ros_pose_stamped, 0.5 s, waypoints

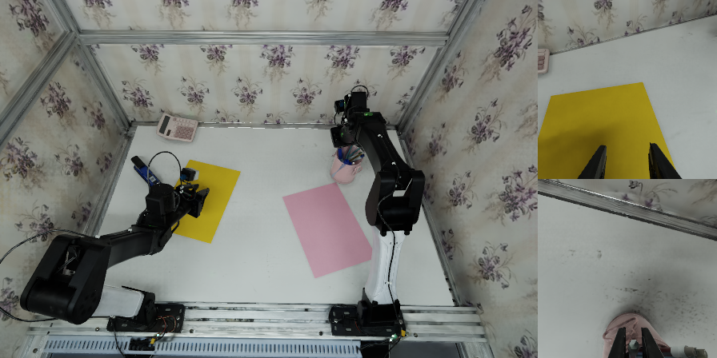R 555 -275 137, 54 -1 -84, 19 -97 13, 12. L 361 188 105, 83 -38 -41, -42 -91 -1, 32. Camera -118 -30 868, 57 0 -82, 1 -100 1
right_pose: {position: {x: 0.5553, y: -0.2751, z: 0.1370}, orientation: {x: 0.953, y: 0.111, z: 0.279, w: 0.037}}
right_gripper: {position: 0.0119}
left_pose: {position: {x: 0.3606, y: 0.1883, z: 0.1051}, orientation: {x: 0.819, y: -0.184, z: 0.532, w: 0.115}}
left_gripper: {position: 0.0322}

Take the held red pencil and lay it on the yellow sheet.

right_pose: {position: {x: 0.5559, y: -0.2741, z: 0.1405}, orientation: {x: 0.954, y: 0.111, z: 0.277, w: 0.036}}
right_gripper: {position: 0.0000}
left_pose: {position: {x: 0.3597, y: 0.1851, z: 0.1055}, orientation: {x: 0.817, y: -0.186, z: 0.533, w: 0.119}}
left_gripper: {position: 0.0316}
